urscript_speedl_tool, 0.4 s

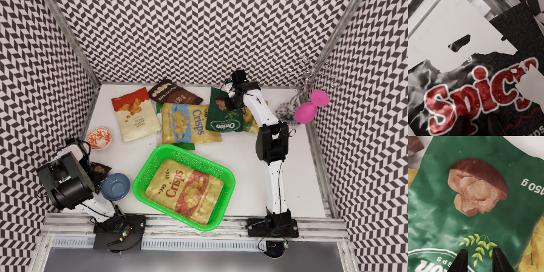R 145 906 678, -16 92 36, 92 1 39, 21. L -492 980 304, -22 94 -26, -68 4 73, 22. Camera 1000, 1 87 49, 100 -1 0

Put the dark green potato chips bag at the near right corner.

speedl(in_tool([0.006, -0.006, 0.071, 0.17, 0.17, 0.04]), a=5) # right
rq_move(192) # right
speedl(in_tool([0.001, -0.004, 0.001, 0.02, 0.00, 0.01]), a=5) # left
rq_move(192) # left
